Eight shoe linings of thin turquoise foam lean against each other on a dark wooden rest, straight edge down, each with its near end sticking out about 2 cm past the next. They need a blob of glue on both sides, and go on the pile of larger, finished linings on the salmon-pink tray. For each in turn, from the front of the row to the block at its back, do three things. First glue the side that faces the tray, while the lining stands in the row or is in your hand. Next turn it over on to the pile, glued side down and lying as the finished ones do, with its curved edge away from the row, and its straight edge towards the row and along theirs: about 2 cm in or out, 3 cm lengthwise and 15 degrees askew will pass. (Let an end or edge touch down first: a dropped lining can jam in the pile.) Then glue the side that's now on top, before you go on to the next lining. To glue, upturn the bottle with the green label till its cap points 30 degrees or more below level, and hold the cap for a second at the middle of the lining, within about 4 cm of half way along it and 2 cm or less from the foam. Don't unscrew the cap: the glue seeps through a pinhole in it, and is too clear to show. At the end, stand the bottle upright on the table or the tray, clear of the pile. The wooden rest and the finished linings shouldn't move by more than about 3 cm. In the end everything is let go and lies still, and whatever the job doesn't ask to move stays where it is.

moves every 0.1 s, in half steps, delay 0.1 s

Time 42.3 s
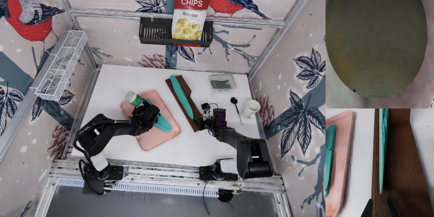C560 R553729366450564558586531540016 L471713385470530591429556458063

R498496504
R498496504
R498496504 L500486504508496492490
L500474508513494483490
R496502502 L521450525522488471490
R494506504498498500500 L542426542532482460490
R490514509496498500500 L584422565528484468490
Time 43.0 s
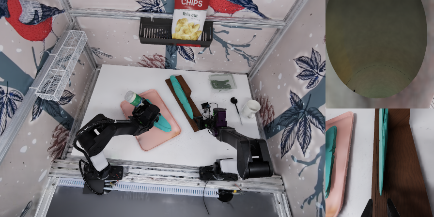C560 R553729367450564559586531540016 L472710386469527591433562459063

R487516513494496500500 L614440574517488481490
R485518515492496500500 L630476569502492500490
R481516515492494500500 L634502558491496513490
R481514511494494500500 L616524539485498521490
R482516505494494500500 L600534524483500523490
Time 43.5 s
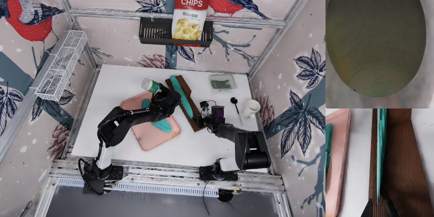C560 R552732370450566555586532540016 L499698402467519592442573464063

R484514501494496500500 L568542504481504523490
R486512501 L548544493481506519490
R488508501 L527540486485506515490
R492508498 L519534489487506511490
R492506500 L514526493490506507490
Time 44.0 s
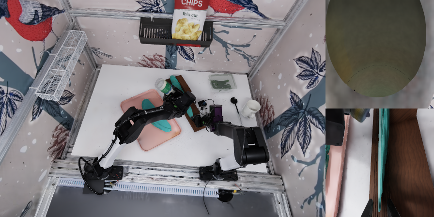C560 R550733371449568553585533540016 L514704403468524592434564461063

R492504500 L514522495492504502490
R492504500 L510516499494504500490
R494504500 L508514500494504500490
R496504500 L506512500494504500490
L506512500494502500490
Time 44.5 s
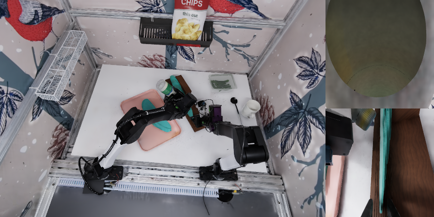C560 R549734371448568552585533541016 L515706402469525592432562460063

L504512500494502500490
L506512502494502500490
L504510500
L504508500
L500506500
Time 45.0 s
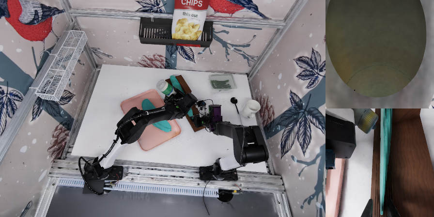C560 R549734371448568552585534541016 L515707402469527591431560460063

hold
hold
hold
hold
R502502498498500498489
R502502498498500498489
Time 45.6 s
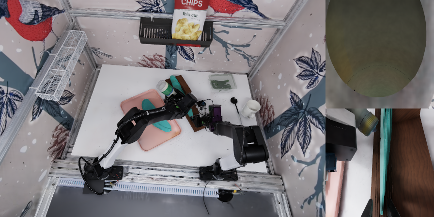C560 R549734371448568552585534541013 L516707402470527591431560459063

hold
hold
hold
hold
hold
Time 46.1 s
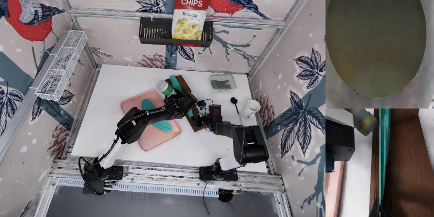C560 R549734371449568552585533540002 L516707402470527591431560459063

hold
R500498498
R500494498
R500488498
R500482500
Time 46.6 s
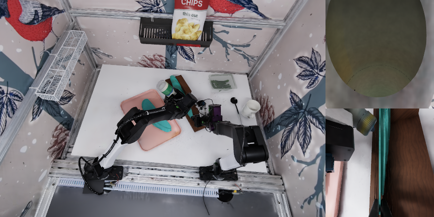C560 R549734371449569552585534540002 L516707402470527591431560459063

R500484500
R500484500
R500486502
R500486502506498502500
R500486504506498502500
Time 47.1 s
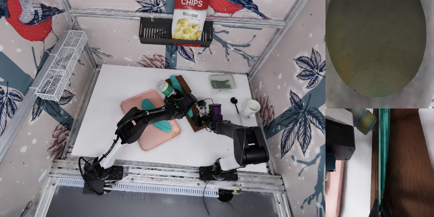C560 R550733370449570550586534539002 L516707402470527591431560459063

R500488504506498502500
R498488504506498502500
R498490504
R498492504
R498492504
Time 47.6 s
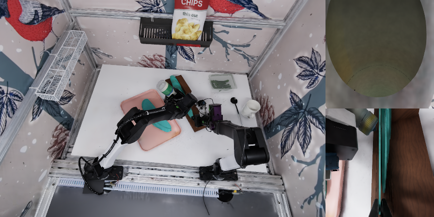C560 R550733370449569551585534540002 L516707402470527591431560459063

R498494502
R496494502
R496496502
R496496502
hold
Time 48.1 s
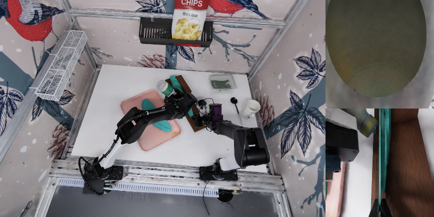C560 R550732371449569552585533540002 L516707402470527591431560459063

hold
hold
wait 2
L482484507506496498490
L465468514510490495490
L425454522516480493490
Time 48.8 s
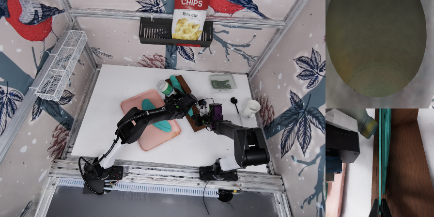C560 R550731371449568552585533541002 L515707402470527591431561460063

R498504496 L384440533519472489490
R502496492501504482500 L348436533519468489490
R510486491506512462500 L333428530519468485490
R493478486519514439500 L335430515519470485490
R485476487528516424500 L344442505517476485490
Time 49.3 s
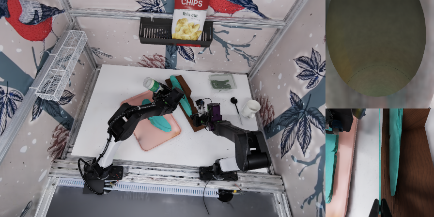C560 R546728370450568554585526546002 L492705409456523587440564452063

R477488485533516418500 L351460492515478487490
R481492489535518418500 L355474486513482487490
R484490493539518418500 L359482478513484487490
R482484497543518417500 L360484472513486485490
R478486495545518417500 L368486463513488485490
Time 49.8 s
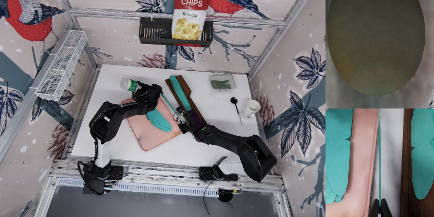C560 R530725362473571565581480555002 L460703407442520579452569446063

R477486491547516417500 L371486459515488483490
R473484490547514419500 L396490460513492485490
R469480490550512421500 L416492463513496485490
R470484494544510433500 L446492473511502487490
R474490495541508446500 L467494480509504489490
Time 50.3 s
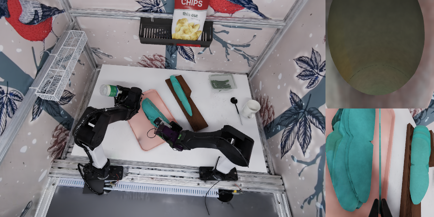C560 R514726355496561579558437552002 L434704399432520571462573444063

R494504502532510462500 L487492491508506492490
R504514506525510475500 L498492496508508492490
R517514509519512483500 L504492498506510492490
R519510511515510487500 L504492498504508494490
R519502509515510489500 L502492498504508494490
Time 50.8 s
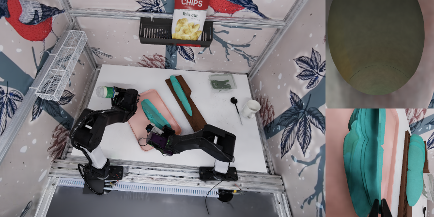C560 R509730354504554584546424546002 L431704397432519571464575445063

R520500507513510489500 L502492498504508494490
R522498507513510487500 L502494498504506496490
R522498507513510487500
R522498507513510487500
R522498507513510487500
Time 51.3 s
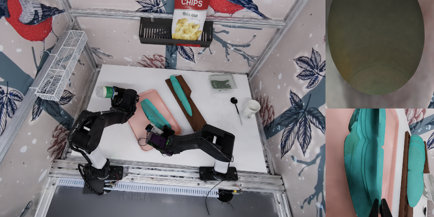C560 R509731354504553585546424545002 L432703397435519573464577448063

R520496505511508489500
R516494505510506493500
R512494503506506496500
R508496502504504498500
R504498502
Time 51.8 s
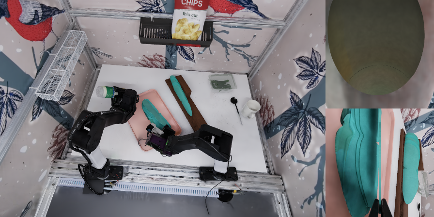C560 R511731355509549587543420541002 L432703397435519574464577448063

hold
hold
hold
hold
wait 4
R498496500500500502523
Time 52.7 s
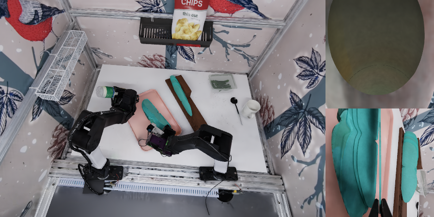C560 R512731355510548587543419540002 L432703397435519574464577448063

R498494500500500500523
R498496496492500508512
R498500494485498517500
R497500490474498532500
R499498488466498544500
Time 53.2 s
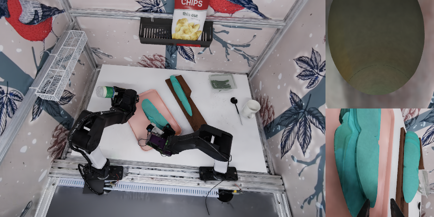C560 R511731354508551586546422542024 L432703397435519574464577448063

R505498482457498555500 L522500499500506500490
R509504475451498559500 L546500497500512500490
R514502473450496563500 L588500489500524500490
R517500475450496565500 L623500483500534500490
R546488499456498567500 L641500474498538500490
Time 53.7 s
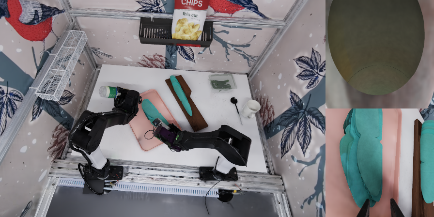C560 R513728353490568572568452555024 L439703396440520578460577450063

R565476522464502568500 L640500468498538500490
R584476539472504570500 L630508461492538506490
R583480545478502569500 L624516455489540511490
R581492547482498567500 L584530463481532521490
R579494550486496567500 L550542471476526527490
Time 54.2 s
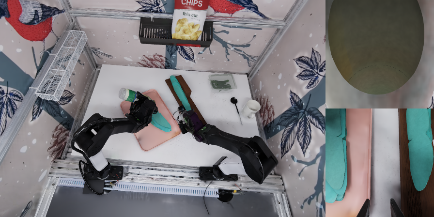C560 R536725362473573562589494546024 L467704389464520591447576462063

R558496541491492559500 L519548483474518530490
R540502532497490550500 L505550488474514530490
R513512515498486538500 L505546490477512525490
R502514506502486528500 L506542492479512521490
R490504499505484520500 L504538492483508517490
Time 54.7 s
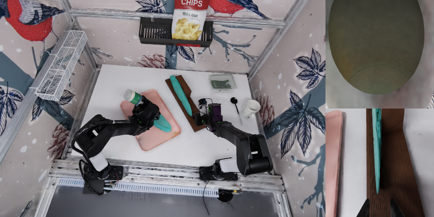C560 R552729372459569559591524534024 L471708386469525592435565461063

R486496495507486514500 L504534494485508515490
R484490493509486510500 L504532494487506513490
R488492493506488508500 L504530494489506511490
R489496491506490506500 L504528494488504509490
R492496492504490506500 L504528494488504509490
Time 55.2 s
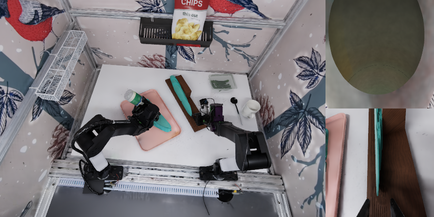C560 R552729373454567559589528537024 L471709385470526592432561460063

R492496492504492504500 L504524496490504509490
R494494498504494502500 L504522498492504506490
R496496498 L504516498494502504490
R498496500 L502508498
hold
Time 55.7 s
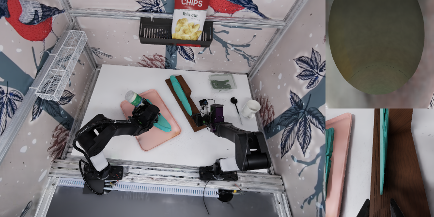C560 R551729372451565558586529541024 L471712385471529591429557459063

hold
L502496502
L502496502
L502496502
L502496502
L502496502
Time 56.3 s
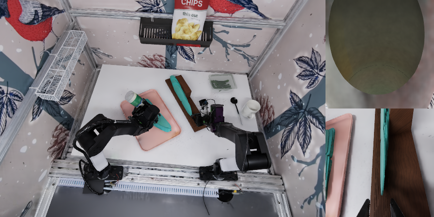C560 R551728372450564558586529541024 L471713385470530591428556458063

L502496502
L502496502
L502496502
R502502500500502500492 L502496502
R502502500500502500492 L502496502
R502502500500502500495 L502496502
L500496502
hold
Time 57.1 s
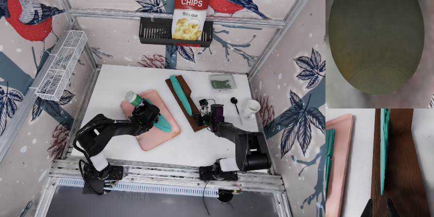C560 R551728372451564558586529541016 L471713385470530591429556458063

hold
hold
hold
hold
hold
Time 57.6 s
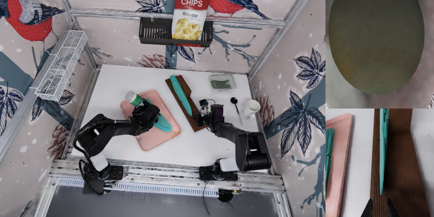C560 R551729372451564559587529541016 L471713385470530591429556458063

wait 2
L500488502506496494490
L500478506511494487490
R498502502498498500500 L511456517521488475490
R496506504 L520436529530482466490
R492512508494496500500 L551430551528482470490
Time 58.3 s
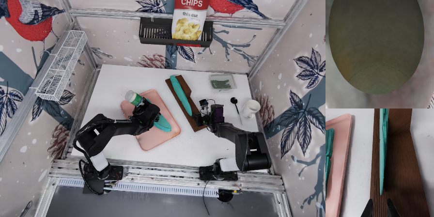C560 R551729372451564559587529541016 L472710386470528591433562459063

R489516513492496500500 L576438564521486479490
R487520519490496501500 L598460569508490494490
R485514523492496500500 L602480564498494504490
R483512521492494500500 L601502556489496517490
R483512517494494500500 L599516550485498523490
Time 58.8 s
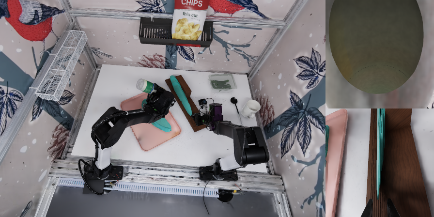C560 R551732374451567556587530540016 L492697402467519592445576465063

R485510513494494500500 L588530535481500525490
R486510507494494500500 L579536520481502525490
R486506507496494500500 L556540499479506523490
R488504507496496500500 L539540488481508521490
R488504505496496500500 L521534481483508517490
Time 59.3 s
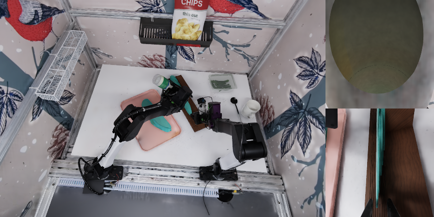C560 R550733375451568554586531540016 L511702410468522592438568462063

R490504505 L517528485487506513490
R490504503 L513520489488506509490
R490506503 L514516491490506507490
R492504502 L508512492492504504490
R496504500 L506510494494504504490
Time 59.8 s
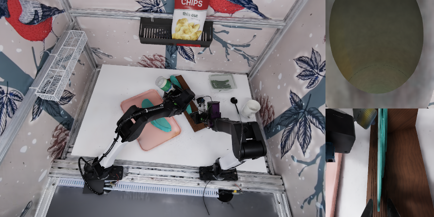C560 R549733376450568553586531540016 L514706408469525592433563460063

L504508494494504502490
L504508494494504502490
L504508494494504502490
L502508494494502504490
L502506494494502504490
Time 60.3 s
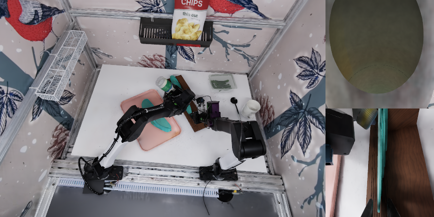C560 R549734376450569552586531540016 L514706408470526592433563460063

L500504496
hold
hold
L500496502
L500494502
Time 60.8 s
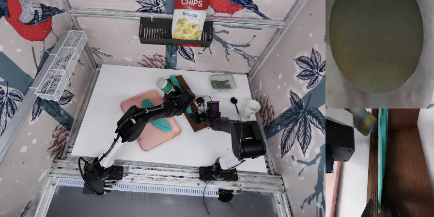C560 R548734376450569552586532540016 L515707407470528591431560459063

L500496502
hold
hold
hold
R500500500500500500489
R500500500500500500489
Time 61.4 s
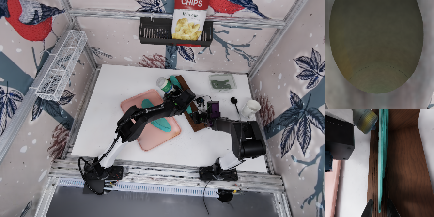C560 R548734376450569552586532540013 L515707407471528591432561460063

hold
hold
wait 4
R502496502
R502492502
R502488502
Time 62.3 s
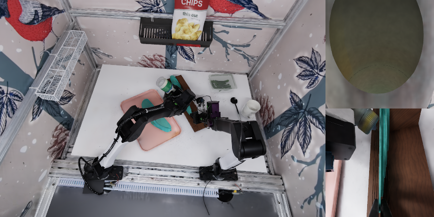C560 R548734376449569552586532541002 L515707407471528591432561460063

R504482502
R504482502
R504484502
R502484500
R502486500
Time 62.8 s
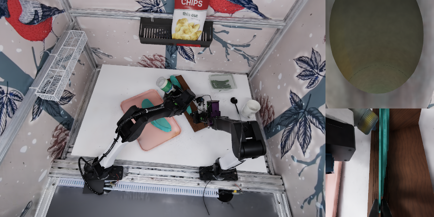C560 R548733376450570551586533540002 L515707407471528591431561460063

R504486502
R502486502
R502486502
R500488502
R500492502
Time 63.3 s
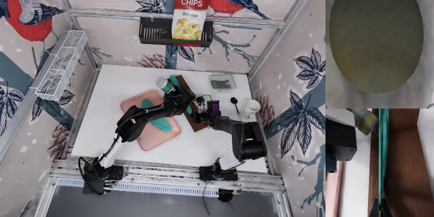C560 R549732376450570551586532540002 L515707407470528591431561460063

R498496502
hold
hold
hold
hold
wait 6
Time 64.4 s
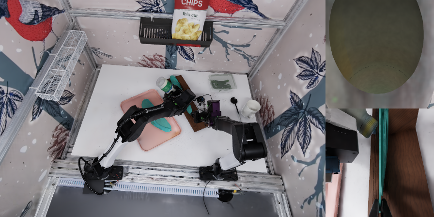C560 R549731376450569552586531540002 L515707407470528591431561460063

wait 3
L482484507506494498490
L465470512510488495490
L423454520516480493490
R500504496 L383438529520472491490
R501494490501504482500 L345436525519468489490
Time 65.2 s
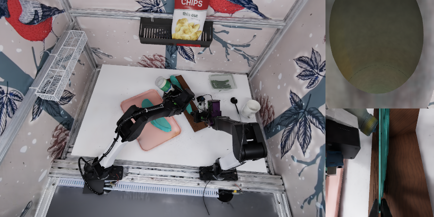C560 R548731377449568553585532542002 L511707409467526591433562458063

R507484486506512462500 L331420520521466487490
R493470478519512441500 L332414506521470485490
R485466477530514426500 L343420495521474483490
R478480471533514420500 L351440480519478485490
R482492469535516418500 L352458472517480487490
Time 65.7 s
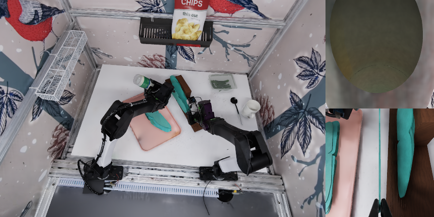C560 R538724372460570559586507550002 L479703413451523584445567450063

R488496471537518418500 L354472464515480487490
R488490473539518418500 L357476460513482487490
R485488477541516418500 L365476452515484487490
R483486477543516417500 L371478445515486485490
R480488473545514419500 L393482448515490487490
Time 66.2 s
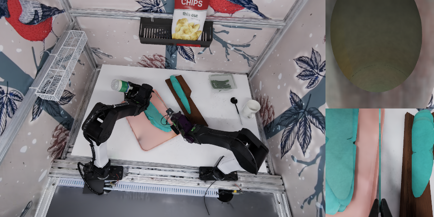C560 R523724362485568571574460554002 L448704405438521576456571444063

R476486471548510421500 L413486455513494487490
R479490477544510433500 L444488467513498489490
R481492483539508446500 L464488474510502491490
R500504496530510464500 L485486485510506491490
R510514501525510477500 L496484492508508494490
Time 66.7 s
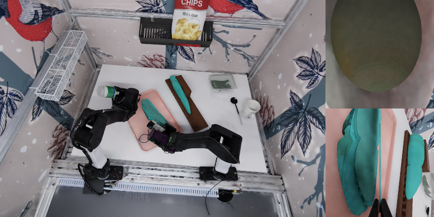C560 R509727354502556583549427548002 L432704397432520571463574444063

R524514507519512483500 L500484496506508494490
R524512507515512487500 L500486496506506496490
R524504505513510489500 L500488494504506496490
R526502503511510489500 L500488494504506496490
R526500503511508489500 L498488494504504496490
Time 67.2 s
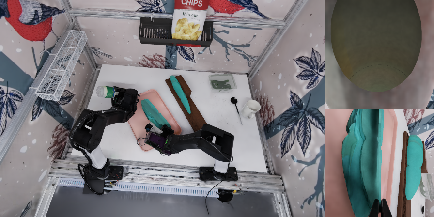C560 R509730355505553585546423545002 L432703397434520572464576446063

R526500503511508489500 L500492498
R526500503511508489500
R528500500511508487500 L502504500
R526500501509508489500 L500504500
R522498501510508491500
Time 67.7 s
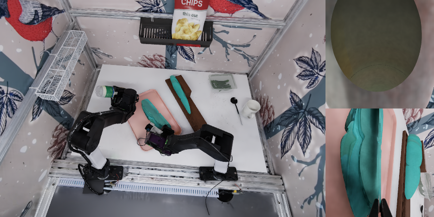C560 R509730355507551586545422543002 L432702397435520574464577448063

R516498501506506494500
R510498501504504496500
R506496502
hold
hold
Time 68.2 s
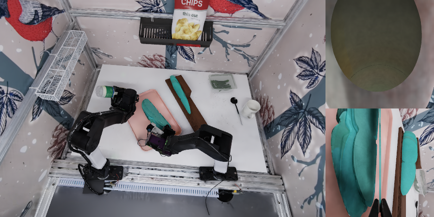C560 R512730355511548587543419539002 L432702397435520574464577448063

hold
hold
R498496500500500502523
R498494500500500502523
R498496498493500510513
R496498496485498519500
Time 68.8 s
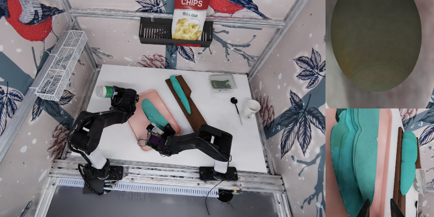C560 R512730355511548587543419539024 L432702397435520574464577448063

R496498492474498534500
R491496488465498546500
R493494484457498557500 L524502499500506500490
R493496478452498563500 L548502497498512500490
R501494478450496567500 L590502489500524500490
